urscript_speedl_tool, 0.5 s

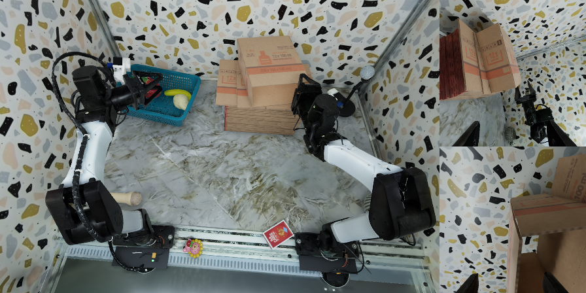R 274 570 587, -5 2 100, 2 100 -2, 59. L -181 507 523, 81 9 58, 26 -94 -22, 59. Camera 859, 1 86 52, 100 -1 0

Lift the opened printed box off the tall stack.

speedl(in_tool([-0.005, 0.000, 0.107, -0.01, 0.00, 0.00]), a=5) # right
rq_move(116) # right
speedl(in_tool([-0.002, 0.015, 0.002, -0.03, -0.02, -0.08]), a=5) # left
rq_move(90) # left
